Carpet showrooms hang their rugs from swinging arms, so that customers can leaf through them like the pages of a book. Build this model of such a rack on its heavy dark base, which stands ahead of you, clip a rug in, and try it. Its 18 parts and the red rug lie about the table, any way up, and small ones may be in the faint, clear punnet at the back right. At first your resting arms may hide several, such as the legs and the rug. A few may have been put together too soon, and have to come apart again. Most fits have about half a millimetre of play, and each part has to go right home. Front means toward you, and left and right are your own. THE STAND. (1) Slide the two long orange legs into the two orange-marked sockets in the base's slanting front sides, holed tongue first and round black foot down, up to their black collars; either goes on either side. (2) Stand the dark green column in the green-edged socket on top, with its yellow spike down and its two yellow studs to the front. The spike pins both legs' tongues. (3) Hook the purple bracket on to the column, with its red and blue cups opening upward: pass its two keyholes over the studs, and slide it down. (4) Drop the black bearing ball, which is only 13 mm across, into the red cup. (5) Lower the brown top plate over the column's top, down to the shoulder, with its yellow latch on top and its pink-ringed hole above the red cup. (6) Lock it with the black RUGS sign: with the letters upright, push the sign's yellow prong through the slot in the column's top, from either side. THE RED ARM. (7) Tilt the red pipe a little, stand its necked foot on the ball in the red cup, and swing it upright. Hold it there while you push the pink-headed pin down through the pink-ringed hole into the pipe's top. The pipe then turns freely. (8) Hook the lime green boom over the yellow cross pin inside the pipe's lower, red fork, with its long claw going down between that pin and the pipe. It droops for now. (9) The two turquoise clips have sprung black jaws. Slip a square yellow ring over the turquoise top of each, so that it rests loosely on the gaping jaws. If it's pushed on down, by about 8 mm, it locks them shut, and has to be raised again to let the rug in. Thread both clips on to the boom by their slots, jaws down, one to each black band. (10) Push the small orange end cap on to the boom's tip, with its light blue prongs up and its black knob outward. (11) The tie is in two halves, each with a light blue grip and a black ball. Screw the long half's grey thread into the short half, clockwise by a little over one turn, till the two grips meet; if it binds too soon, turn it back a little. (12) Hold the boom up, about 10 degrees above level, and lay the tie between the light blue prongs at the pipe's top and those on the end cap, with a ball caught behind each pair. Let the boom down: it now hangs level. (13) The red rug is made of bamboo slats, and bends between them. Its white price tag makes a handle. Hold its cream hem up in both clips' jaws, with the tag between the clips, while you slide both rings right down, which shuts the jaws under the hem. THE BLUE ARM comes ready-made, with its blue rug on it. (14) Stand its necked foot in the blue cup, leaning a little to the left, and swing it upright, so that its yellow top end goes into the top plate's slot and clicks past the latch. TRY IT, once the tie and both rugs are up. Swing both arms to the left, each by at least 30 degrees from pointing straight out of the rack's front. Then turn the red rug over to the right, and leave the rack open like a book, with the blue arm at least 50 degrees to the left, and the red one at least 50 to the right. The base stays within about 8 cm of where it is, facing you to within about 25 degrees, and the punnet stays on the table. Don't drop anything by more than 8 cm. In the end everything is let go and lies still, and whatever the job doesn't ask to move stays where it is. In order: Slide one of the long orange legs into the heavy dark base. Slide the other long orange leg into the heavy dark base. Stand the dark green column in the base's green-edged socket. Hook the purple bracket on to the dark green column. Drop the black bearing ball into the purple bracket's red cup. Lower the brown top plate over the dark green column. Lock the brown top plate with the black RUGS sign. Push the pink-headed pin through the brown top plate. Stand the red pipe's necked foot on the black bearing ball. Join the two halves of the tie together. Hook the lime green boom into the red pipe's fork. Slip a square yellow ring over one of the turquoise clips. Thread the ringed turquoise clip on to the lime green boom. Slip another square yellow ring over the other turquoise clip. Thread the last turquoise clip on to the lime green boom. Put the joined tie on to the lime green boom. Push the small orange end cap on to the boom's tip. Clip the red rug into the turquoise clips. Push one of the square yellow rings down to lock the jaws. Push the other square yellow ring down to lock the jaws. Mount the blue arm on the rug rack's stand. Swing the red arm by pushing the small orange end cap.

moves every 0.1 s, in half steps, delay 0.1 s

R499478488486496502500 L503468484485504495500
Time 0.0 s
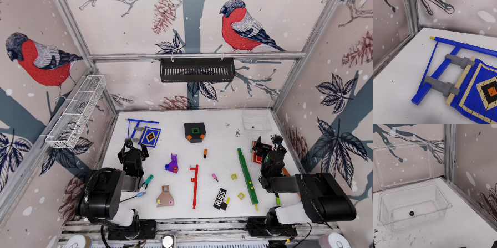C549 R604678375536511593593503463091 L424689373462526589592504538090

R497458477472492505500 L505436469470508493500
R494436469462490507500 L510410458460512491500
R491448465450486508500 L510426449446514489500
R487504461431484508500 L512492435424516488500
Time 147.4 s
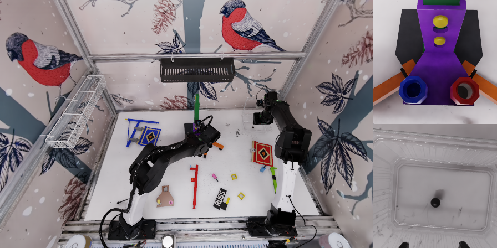C549 R606698421499594535600499503038 L512692387491569571599502510089

hold
R501526507
R503550517
R505566524
R505568528
R503550528
R502530529507500499500
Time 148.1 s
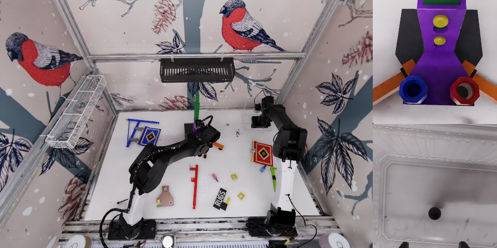C549 R606709422499595531600500503038 L512692387491569571599502510089

R500518529509500500500
R498514528509500500500
R498512528509500500500
R498506523507500499500
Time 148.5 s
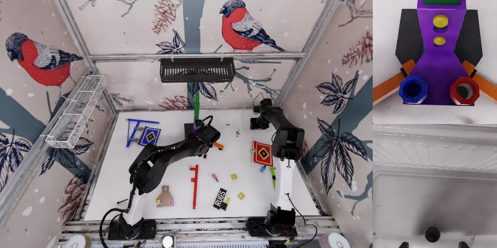C549 R607714424499595532600500503038 L512692387491569571599502510089

R498504523507500499500
R497502525509498500500
R497506525507498499500
R497504521506498501500
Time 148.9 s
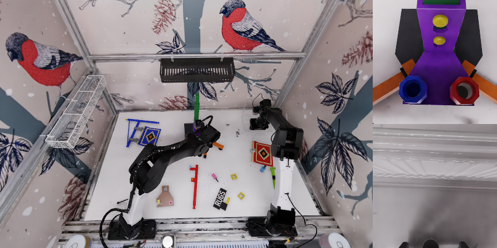C549 R607716425499595532600500502038 L512692386491570571599502510089

R497504516
R497502512504498500463
R497500512504498500463
R498502510503500499486
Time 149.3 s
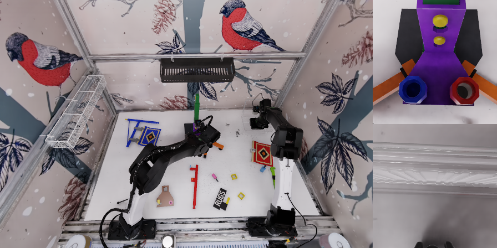C549 R607716426499594533600500502013 L512692386491570571599502510089

R496500509503498499489
R498502510503498499489
R498500510504498500489
R498500510
R499502508
R499502506
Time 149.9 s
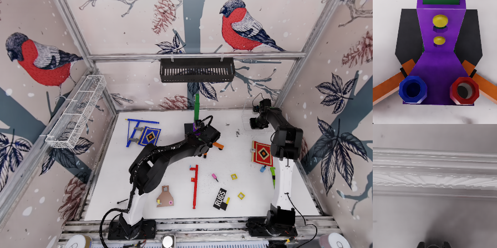C549 R607716427499594534600500502012 L512692386491570571599502510089

hold
hold
hold
hold
